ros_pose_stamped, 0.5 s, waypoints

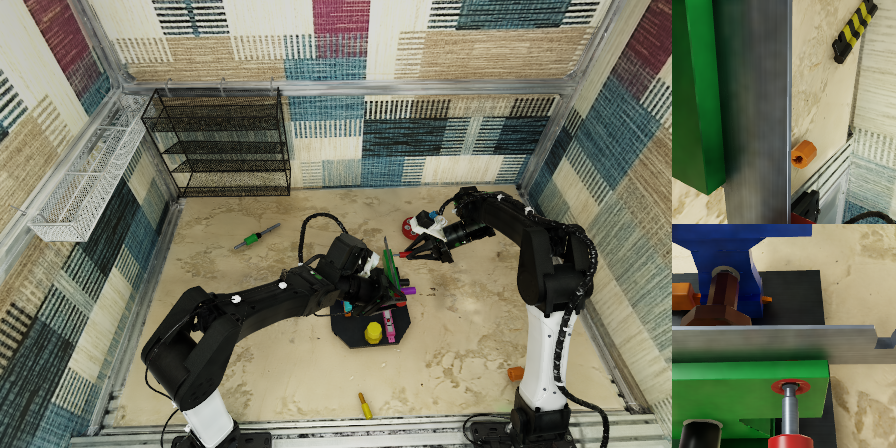R 398 -128 121, -6 87 -49, 100 5 -4, 14. L 253 -70 149, 4 -84 -54, 4 -54 84, 23. Camera -147 70 872, 65 -2 -76, -4 -100 -1
right_pose: {position: {x: 0.3979, y: -0.1285, z: 0.1209}, orientation: {x: -0.601, y: -0.619, z: -0.337, w: 0.377}}
right_gripper: {position: 0.0145}
left_pose: {position: {x: 0.2529, y: -0.0698, z: 0.1487}, orientation: {x: 0.877, y: 0.028, z: 0.007, w: 0.479}}
left_gripper: {position: 0.0232}

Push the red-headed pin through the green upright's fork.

right_pose: {position: {x: 0.3987, y: -0.1075, z: 0.1207}, orientation: {x: -0.596, y: -0.626, z: -0.345, w: 0.366}}
right_gripper: {position: 0.0110}
left_pose: {position: {x: 0.2534, y: -0.0694, z: 0.1480}, orientation: {x: 0.878, y: 0.030, z: 0.008, w: 0.478}}
left_gripper: {position: 0.0182}
